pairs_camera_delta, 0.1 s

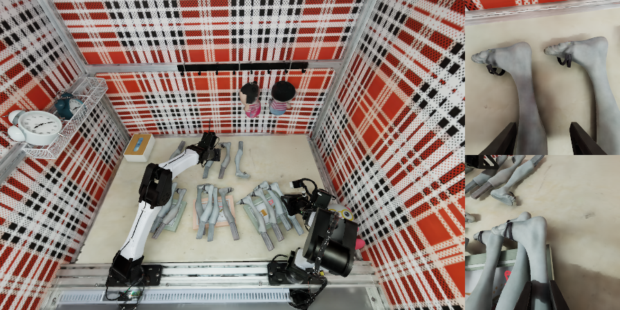R 241 197 903, -47 -21 86, 88 -18 44, 19. L -106 -4 1099, 15 1 99, 98 11 -15, 53. Camera 876, -2 -64 -77

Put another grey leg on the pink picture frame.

R: position x=+3 y=-4 z=+1 rotation rx=+1.5 ry=+1.2 rz=-0.4 grip=-17 | L: position x=-9 y=+8 z=+19 rotation rx=-0.6 ry=-2.6 rz=+0.0 grip=+1
